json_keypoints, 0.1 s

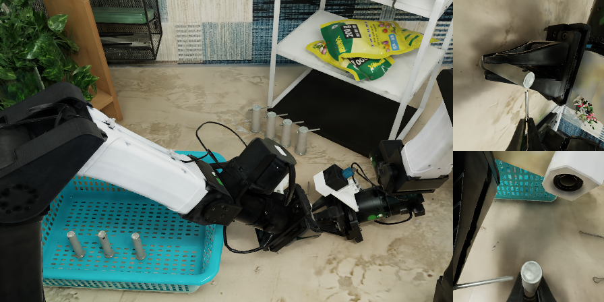R 246 -126 21, -5 94 -34, 100 5 0, 13. L 192 -128 67, 15 -74 -65, 13 -64 76, 5. Camera -244 0 713, 69 2 -72, 2 -100 -2
{"right": {"points": [251.6, -238.6, 62.3, 229.3, -126.8, 21.3, 262.3, -125.2, 21.1]}, "left": {"points": [174.8, -39.0, 145.8, 194.0, -136.2, 77.0, 190.7, -120.2, 58.0]}}

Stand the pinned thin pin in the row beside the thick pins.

{"right": {"points": [251.3, -239.0, 61.2, 235.8, -127.5, 18.4, 255.8, -126.5, 18.4]}, "left": {"points": [177.9, -37.2, 145.5, 197.9, -132.5, 74.7, 194.2, -119.9, 59.6]}}
